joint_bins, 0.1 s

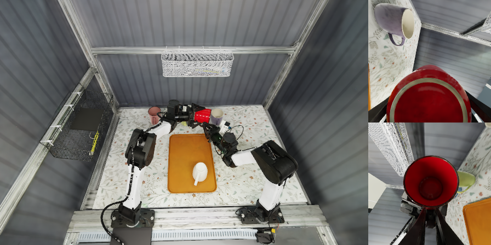R joints 28 106 40 70 -3 85, 424 -62 198, 85 52 5, 8 -4 -100, 14. L joints -23 129 95 21 56 -93, 489 -51 206, 18 -97 -14, 27 -9 96, 90. Camera -124 61 901, 63 -1 -78, -2 -100 -1

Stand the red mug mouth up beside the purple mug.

126 125 127 125 125 127 0 131 124 123 124 130 134 255
